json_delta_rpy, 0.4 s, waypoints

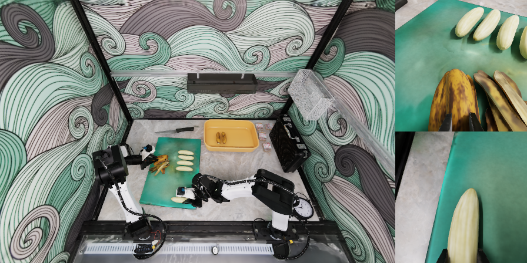R 137 126 29, -3 74 -67, 100 4 -1, 25. L 373 312 41, 34 -79 -50, -92 -40 0, 15. Camera -134 62 892, 65 0 -76, 0 -100 0

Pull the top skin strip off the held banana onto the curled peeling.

{"right": {"position": {"x": 0.9, "y": 0.9, "z": 2.2}, "rotation": {"roll": 0.2, "pitch": 0.1, "yaw": 0.1}, "grip": 0.41}, "left": {"grip": 0.34}}
